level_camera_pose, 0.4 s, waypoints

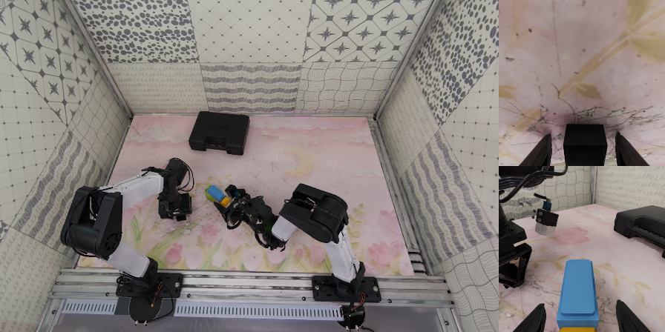R -111 829 437, -76 19 63, 64 0 77, 65. L -270 881 399, 0 100 -1, 98 0 18, 58. Camera 898, -2 82 57, 100 2 0
R472707359424519563564500577065 L432720350500600499598500518058

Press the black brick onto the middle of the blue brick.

R472707359425519563564500577026 L433720350500600499598500518018
